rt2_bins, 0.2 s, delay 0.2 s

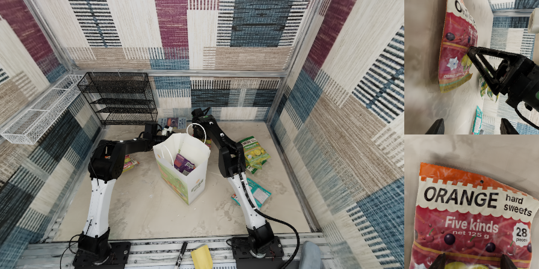R 569 -103 49, 42 -1 -91, -4 -100 -1, 49. L 514 20 79, 21 -93 -31, 7 -30 95, 51. Camera -109 -69 807, 68 -3 -73, -4 -100 1

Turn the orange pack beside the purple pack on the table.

0 128 128 128 128 128 128 117 128 128 128 128 128 128 112
